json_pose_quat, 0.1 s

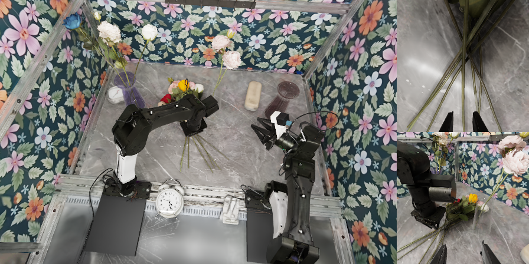R 219 -199 278, 61 78 -11, 79 -62 0, 35. L 266 47 81, 11 7 -99, 51 -86 -1, 21. Camera -183 -6 946, 46 3 -89, 8 -100 1
{"right": {"position": [0.219, -0.199, 0.278], "rotation": [0.295, -0.669, -0.325, -0.600], "gripper": 0.035}, "left": {"position": [0.266, 0.047, 0.081], "rotation": [0.021, -0.963, -0.263, -0.061], "gripper": 0.021}}

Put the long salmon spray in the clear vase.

{"right": {"gripper": 0.034}, "left": {"position": [0.265, 0.047, 0.069], "rotation": [0.020, -0.965, -0.258, -0.048], "gripper": 0.022}}
